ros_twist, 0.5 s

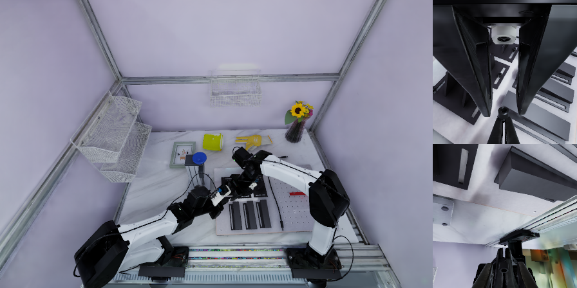R 214 23 132, -31 53 -79, -87 -50 1, 23. L 201 47 115, 42 -75 -52, -87 -49 0, 3. Camera -117 64 879, 65 3 -76, 2 -100 -3

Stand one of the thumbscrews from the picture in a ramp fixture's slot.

right_twist: {linear: {x: 0.000, y: 0.000, z: 0.001}, angular: {x: 0.02, y: 0.00, z: 0.00}}
right_gripper: {position: 0.000}
left_twist: {linear: {x: 0.001, y: 0.001, z: -0.001}, angular: {x: 0.00, y: 0.00, z: 0.01}}
left_gripper: {position: 0.000}
